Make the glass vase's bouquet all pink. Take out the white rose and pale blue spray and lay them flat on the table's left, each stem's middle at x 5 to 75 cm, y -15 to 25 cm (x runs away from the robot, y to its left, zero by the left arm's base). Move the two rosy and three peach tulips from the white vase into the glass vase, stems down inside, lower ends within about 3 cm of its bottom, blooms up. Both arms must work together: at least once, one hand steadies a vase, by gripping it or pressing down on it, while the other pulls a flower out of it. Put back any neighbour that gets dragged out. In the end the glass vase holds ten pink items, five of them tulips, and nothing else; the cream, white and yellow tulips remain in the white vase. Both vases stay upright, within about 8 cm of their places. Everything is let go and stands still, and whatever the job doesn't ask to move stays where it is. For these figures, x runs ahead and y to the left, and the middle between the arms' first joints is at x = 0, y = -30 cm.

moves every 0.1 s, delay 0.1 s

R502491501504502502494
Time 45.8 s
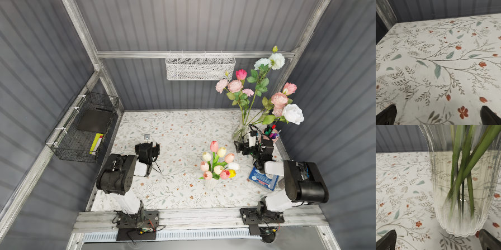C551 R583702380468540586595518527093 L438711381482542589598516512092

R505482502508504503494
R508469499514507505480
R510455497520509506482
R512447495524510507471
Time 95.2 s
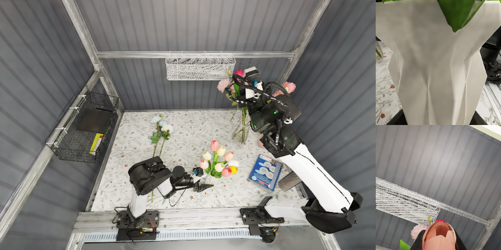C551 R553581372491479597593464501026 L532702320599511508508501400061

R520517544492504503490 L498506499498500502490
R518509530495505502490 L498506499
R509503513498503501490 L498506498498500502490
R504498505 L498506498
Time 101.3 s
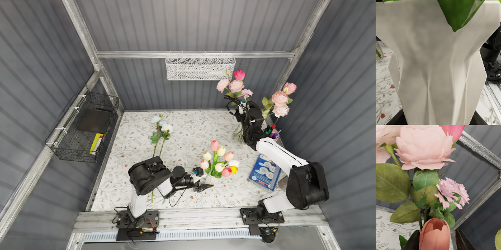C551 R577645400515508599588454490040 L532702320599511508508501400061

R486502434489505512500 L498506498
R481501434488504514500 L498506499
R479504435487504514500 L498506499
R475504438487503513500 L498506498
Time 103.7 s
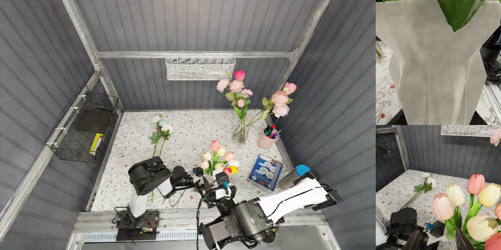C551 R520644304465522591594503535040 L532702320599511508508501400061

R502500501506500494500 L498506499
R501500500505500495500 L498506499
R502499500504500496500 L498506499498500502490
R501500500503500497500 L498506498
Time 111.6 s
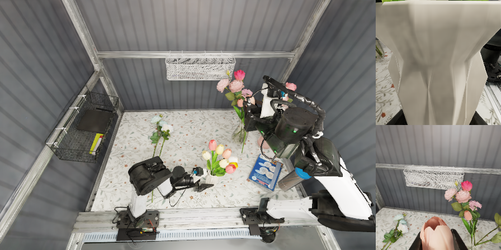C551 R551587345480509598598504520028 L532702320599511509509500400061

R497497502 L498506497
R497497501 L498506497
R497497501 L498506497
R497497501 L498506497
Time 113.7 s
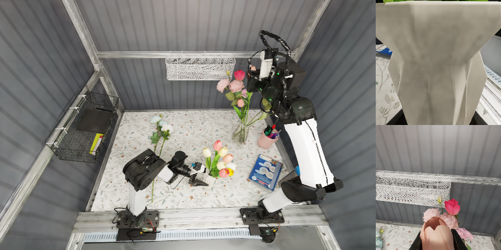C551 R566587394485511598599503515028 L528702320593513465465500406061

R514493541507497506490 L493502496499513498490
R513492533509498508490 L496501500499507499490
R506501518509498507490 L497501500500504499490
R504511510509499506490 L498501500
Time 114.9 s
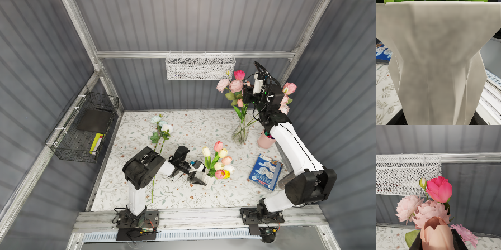C551 R574621407484510598599507516028 L527702320589512456456500410061

R505525492507500501490
R505523492507500501490
R505520492507500501490
R504520492506500501490
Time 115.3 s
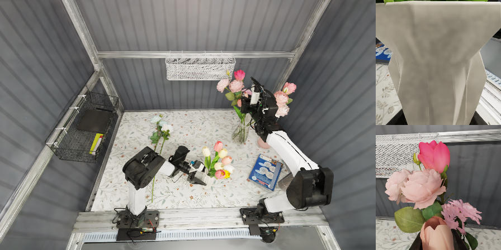C551 R575638406484510598599507515028 L527702320589512456456500410061

R504515493503500501490
R503511493502500500490
R502502494
R501498494
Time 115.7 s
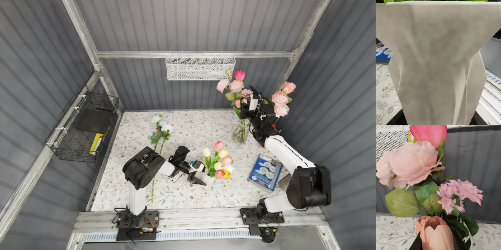C551 R576645405484511598599507515028 L527702320589512456456500410061

R501495495
R501495495
R501495495
R500495495
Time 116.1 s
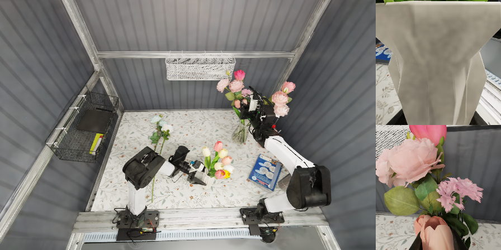C551 R577645405484511598599507515028 L527702320589512456456500410061

R500495496
R500497497
hold
hold
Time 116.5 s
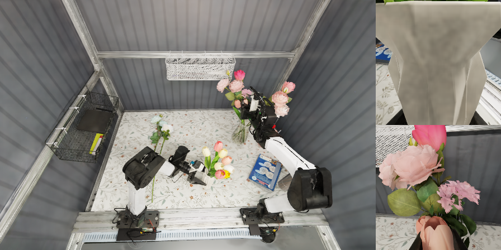C551 R577643404484509598599507515028 L527702320589512456456500410061

hold
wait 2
R500501501499500500514
R500501501499500500513
R500501501499500500512
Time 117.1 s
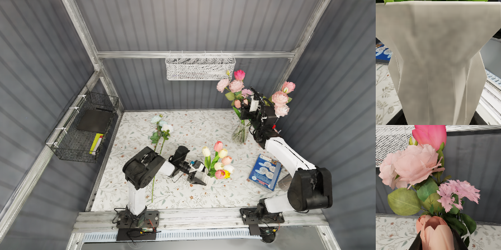C551 R577643404484509598599507515039 L527702320589512456456500410061

hold
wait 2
R498503495498499501500
R497505489496497501500
R493504474495492502500
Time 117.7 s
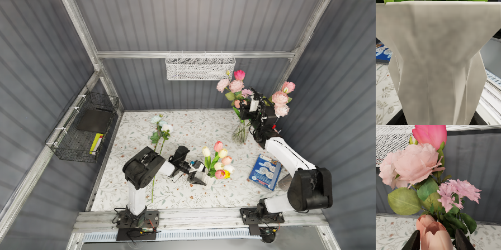C551 R576643404483509598598507516039 L527702320589512456456500410061

R489503462495488502500
R480504452494479504500
R471506449493472506500
R465513448491466506500
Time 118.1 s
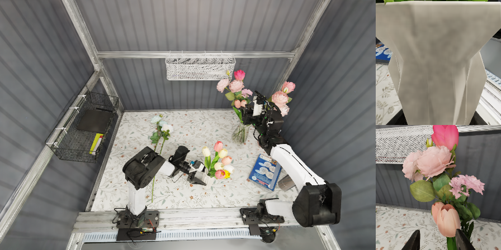C551 R573640390468510594595509531039 L527702320589512456456500410061

R461518447490462506500
R461520446489461506500
R462519445489460506500
R465516444490460506500
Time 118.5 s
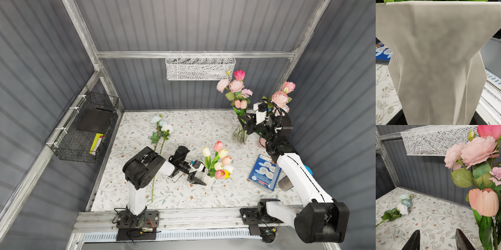C551 R564642375438512577578516560039 L527702320589512456456500410061

R468515443490461506500
R471515442491461506500
R473514441492461507500
R475514442492462507500
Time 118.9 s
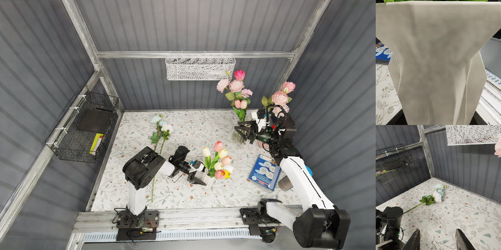C551 R556644360414512550551524583039 L527702320589512456456500410061

R477514443492463508500
R481516451492469507500
R484520460492474506500
R488516471492480505500
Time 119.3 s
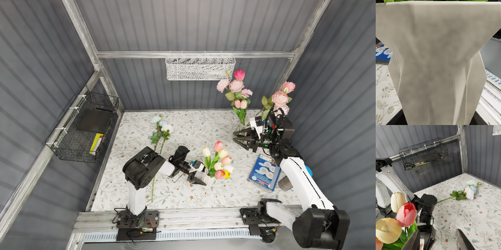C551 R551646346403508522523528593039 L527702320589512456456500410061

R489509478492483505500
R493502485494488504500
R495497489497492503500
R497499492497495502500
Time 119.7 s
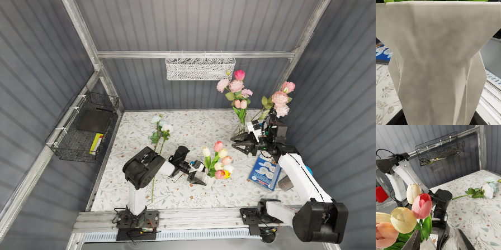C551 R550648343401506511512532594039 L527702320589512456456500410061

R497501494496496502500
R497501495496496502500
R497500496496496502500
R498500497497497502500
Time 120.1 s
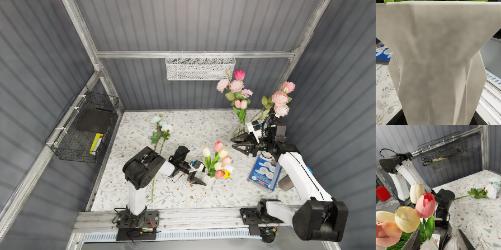C551 R549648341400505508509534594039 L527702320589512456456500410061

R499499498
hold
hold
hold
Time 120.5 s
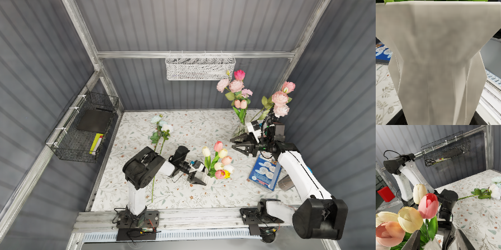C551 R549648341400504507507535593039 L527702320589512456456500410061

hold
hold
R497497506501502499500
R495493511502504499500
R489495511502505500500
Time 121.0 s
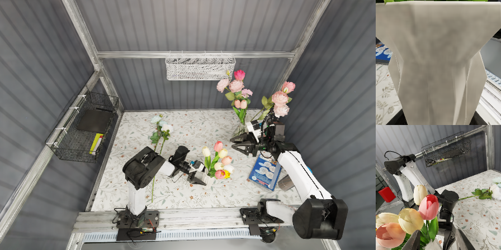C551 R548647341400503506506535593039 L527702320589512456456500410061

R485498510502506500500
R482499507502505500500
R483498507502506500500
R486499504502506500500
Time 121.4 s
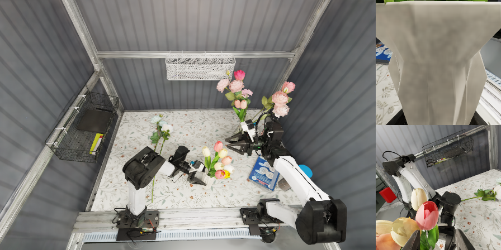C551 R542648341400504504505536593039 L527702320589512456456500410061

R488500502502506500500
R489498501502507500500
R489498500503507500500
R487499502503506500500
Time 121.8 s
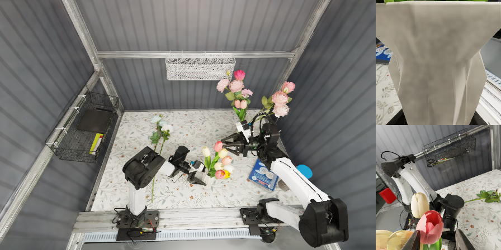C551 R537647340400504504505537593039 L527702320589512456456500410061

R486500504503506500500
R488503504502504500500
R490505503501503499500
R495505505500504499500
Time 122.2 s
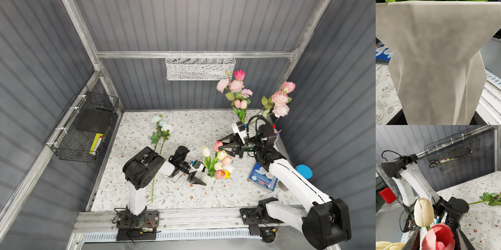C551 R533647338400504502503535594039 L527702320589512456456500410061

R498505506500505499500
R501504507500505500500
R501504507500505500500
R501504507500505500500
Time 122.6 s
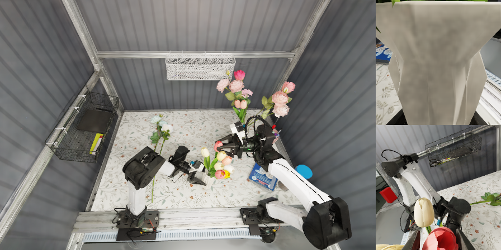C551 R532647338400504502504536593039 L527702320589512456456500410061

R501504507501505500500
R501504505501504500500
R501502504
R501500502
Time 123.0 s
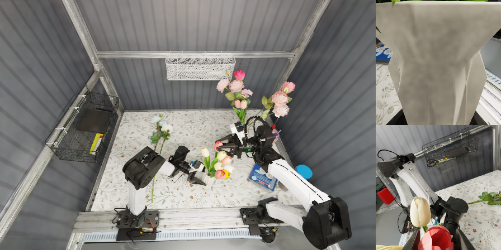C551 R532648339400504505506535593039 L527702320589512456456500410061

hold
hold
hold
hold
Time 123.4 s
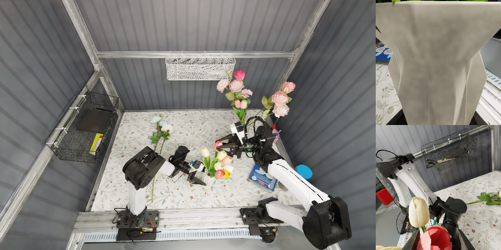C551 R532648339400504506507535593039 L527702320589512456456500410061

R500500500500500500461
R500500500500500500461
R500501501500501499475 L499501499
R500501501501501499475
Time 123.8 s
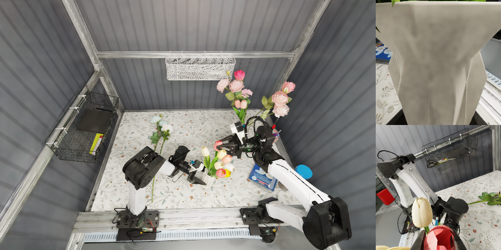C551 R532648339400504505506536593026 L527702320589512456456499410061

R500501501501501499475 L499501499
R502499504489502500490 L499501499
R503497507477504500490 L499501499
R507487514475507501490
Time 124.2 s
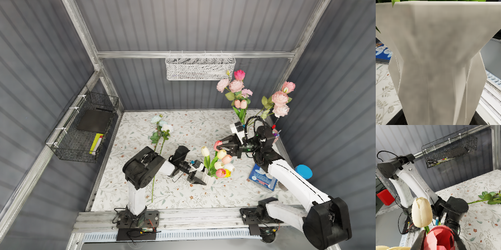C551 R532648339400504506507541591024 L527702320589512456456499410061

R511478520478510500477 L499501499
R515466524481512500477 L498501499
R517461524482514499477 L498502499
R518456522485516498490 L498502498502501498490
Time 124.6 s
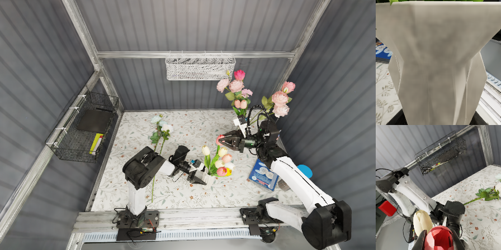C551 R535640344401506515516551585024 L527702320589512456456497410061

R519455520488517497490 L499502499
R521451518490519496490 L499502499
R523451517490521495490 L499501499
R524450515491522495490 L499501499
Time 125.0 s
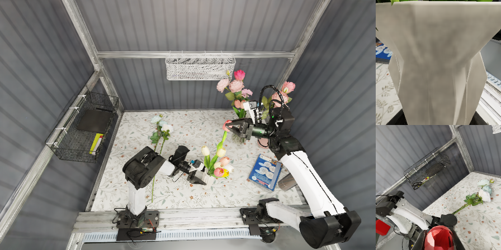C551 R542620352407510536536555576024 L527702320589512456456498410061

R525450514492523495490 L499501499
R525457515496526495490 L499501499
R525463517500528494490 L499501499
R524475516504532493490 L499501499
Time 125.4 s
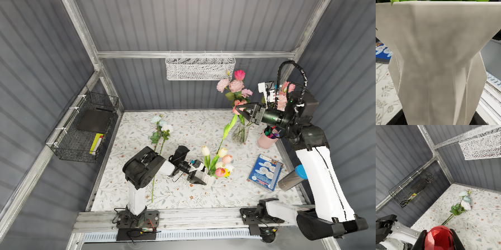C551 R548603356418513556554552566024 L527702320589512456456498410061

R523480517507534491490 L499501499
R523484516509536490490 L499501499
R527479515511537489490 L499501499
R529469515512538489490 L499501499
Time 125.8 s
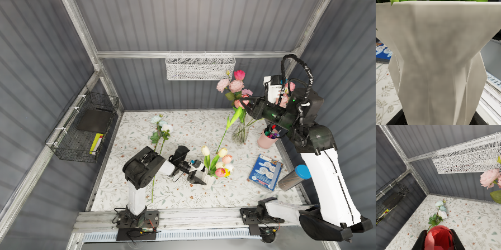C551 R553598362445517582580539546024 L527702320589512456456498410061

R531462516513538490490 L499501499
R525462518513536492490 L499501499
R520470519511533493490 L499501499
R507479514507521496490 L499501499
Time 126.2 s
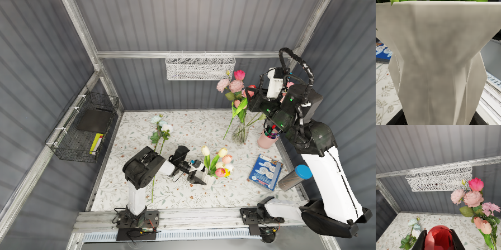C551 R557590365472512595594525525024 L527702320589512456456498410061

R498481508506511500490 L499501499
R498482502506504503490 L499501499
R498483498505501504490 L499501499
R499483498505500505490 L499501499
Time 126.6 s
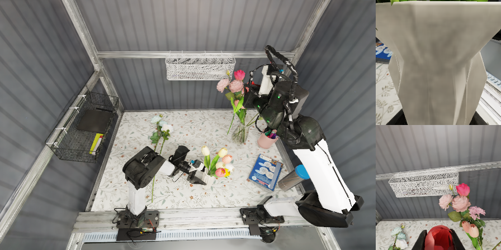C551 R557589369486511598598518512024 L527702320589512456456498410061

R498484498505499505490 L499501499
R496486499504498505490 L499501499
R495487499504497505490 L499501499
R495488499504497504490 L499501499
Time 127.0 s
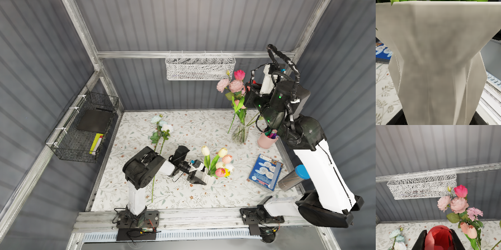C551 R558587369487509599598519511024 L527702320589512456456498410061

R495492499503498503490 L499501499
R496495499501498502490 L499501499
R497498499 L499501499
R499500500 L499501499
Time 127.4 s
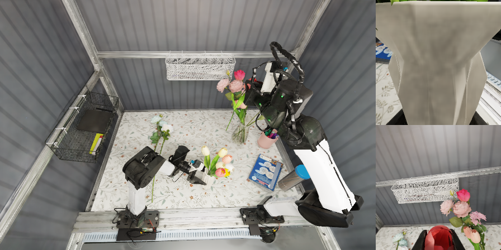C551 R557584368485506599597521513024 L527702320589512456456498410061

R500503500 L499501499
R500503501 L499501499
R501503501 L499501499
R501503501 L499501499
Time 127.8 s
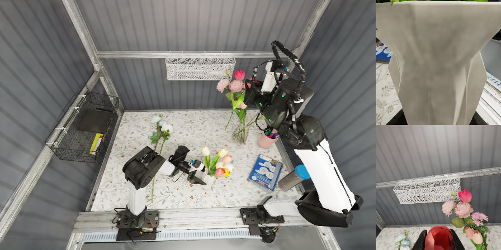C551 R556584368484506599597522514023 L527702320589512456456498410061

R501503500 L499501499
R500503500 L499501499
R500503500 L499501499
R501503500 L499501499
R501502501 L499501499
R501502500 L499501499
L499501499
L499501499
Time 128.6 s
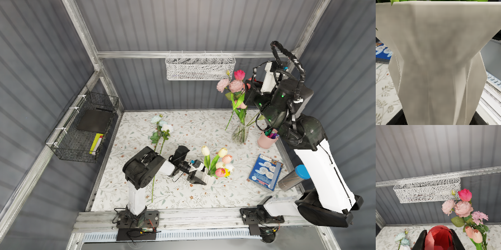C551 R556585368484507598597521514023 L527702320589512456456498410061

L499501499
L499501499
R510492502506507501490 L499501499
R520484504511514501490 L499501499
R534483506515524500490 L499501499
R547480503519532499490 L499501499
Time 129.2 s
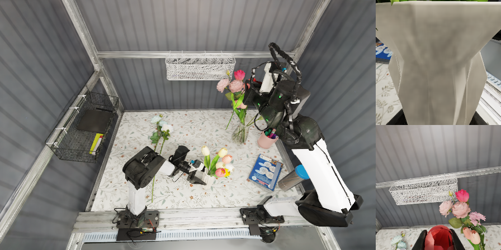C551 R559585371492503600598520507023 L527702320589512456456498410061

R555482499519537498490 L499501499
R558482496519539498490 L499501499
R557486495517539501490 L499501499
R555491494516539504490 L499501499
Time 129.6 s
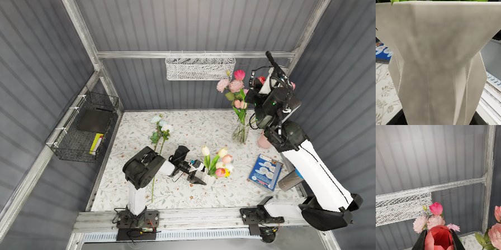C551 R572586374525489596596515477023 L527702320589512456456498410061

R544500498513533509490 L499501499
R533509503511527512490 L499501499
R519526517503516510490 L499501499
R509540528495507506490 L499501499
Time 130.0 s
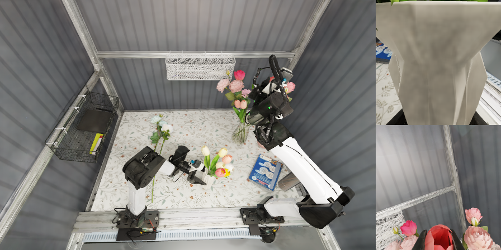C551 R582589376552483584585525453023 L527702320589512456456498410061

R510546533489502505490 L499501499
R510550537485499505490 L499501499
R512549539482497506490 L499501499
R513544540482497507490 L499501499
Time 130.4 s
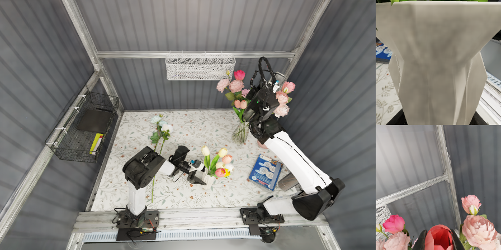C551 R587603387556496583581522446023 L527702320589512456456498410061

R514540537483497508490 L499501499
R514540536484497509490 L499501499
R512543533484497509490 L499501499
R512544530485497508490 L499501499
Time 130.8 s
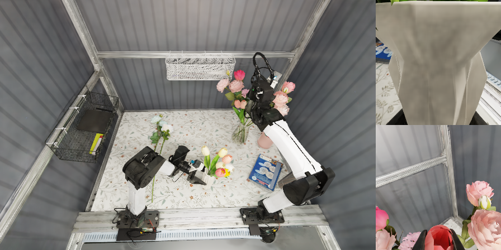C551 R593614399556513582579520443023 L527702320589512456456498410061

R510543524489498508490 L499501499
R508539520492498507490 L499501499
R506536513496499506490 L499501499
R505538508497500504490 L499501499
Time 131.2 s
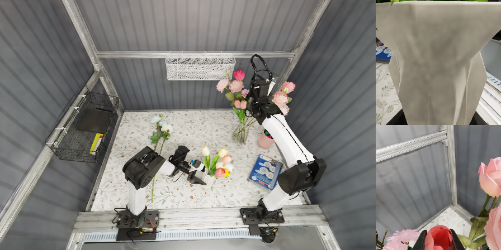C551 R596626406553525581579519442023 L527702320589512456456498410061

R504540502497501502490 L499501499
R504533498 L499501499
R503522495500501500490 L499501499
R504512493501501500490 L499501499
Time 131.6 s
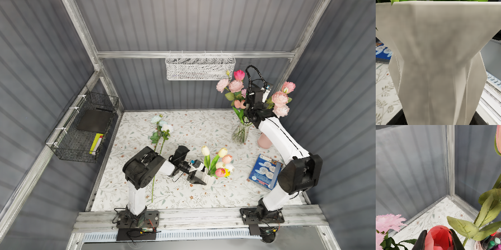C551 R597643406554532578579514440023 L527702320589512456456498410061

R504497493 L499501499
R504491493504501500490 L499501499
R503490494503501500490 L499501499
R503491495 L499501499
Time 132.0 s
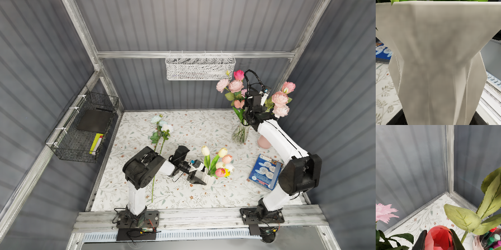C551 R597644406554532578579514440023 L527702320589512456456498410061

R503491495 L499501499
R503491495 L499501499
R503492496 L499501499
R503494497 L499501499
R502498499 L499501499
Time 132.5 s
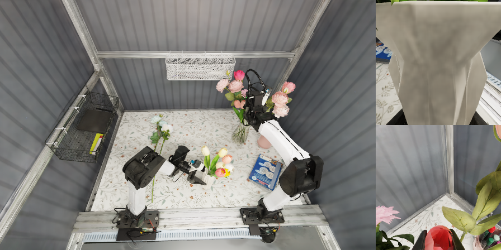C551 R597642404554531579579516440023 L527702320589512456456498410061

R502501500 L499501499
R502501500 L499501499
L499501499
L499501499
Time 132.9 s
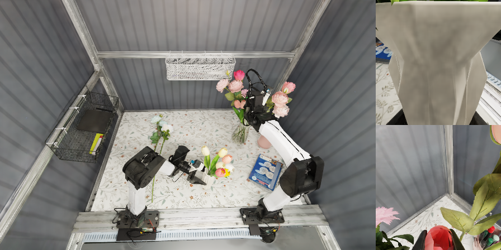C551 R597642404554531578578516440023 L527702320589512456456498410061

L499501499
L499501499
L499501499
R500501501500500500518 L499501499
R500501501500500500518 L499501499
R500501501500500500516 L499501499
